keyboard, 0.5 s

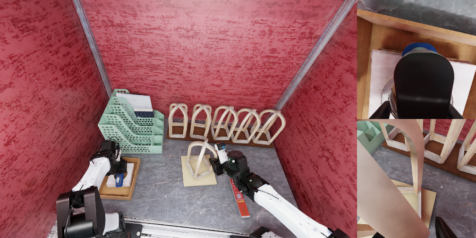R 213 699 389, -32 57 76, 92 0 39, 43. L -304 806 368, -3 97 26, 99 -1 15, 56. Camera 872, 2 72 69, 100 -3 0

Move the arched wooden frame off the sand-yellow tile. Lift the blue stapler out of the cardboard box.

R> x43 L> d1 x43
